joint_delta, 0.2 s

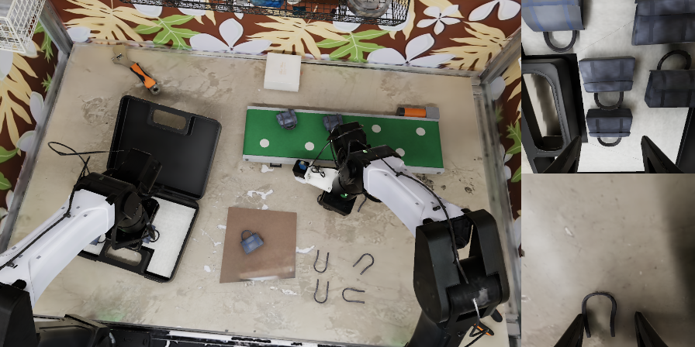R joints 19 116 76 -45 -6 -51, 357 -156 15, 5 13 -99, 94 -35 0, 46. L joints -15 88 51 -52 -6 -91, 240 260 53, 1 10 -100, 97 -25 -1, 55. Camera 62 -3 875, 37 2 -93, 8 -100 1

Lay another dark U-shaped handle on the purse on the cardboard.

R506494491494500500499 L500500500500500500499
